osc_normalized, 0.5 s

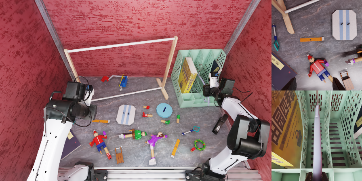R 485 -394 195, 84 5 -54, 6 -100 1, 10. L 234 280 293, 48 -6 -88, -14 -99 -1, 50. Camera -119 73 890, 63 -1 -77, 0 -100 2

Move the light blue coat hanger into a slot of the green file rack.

[0.002, 0.004, 0.005, 0.000, 0.000, 0.000, 1.00, 0.000, 0.000, 0.000, 0.000, 0.000, 0.000, -0.10]
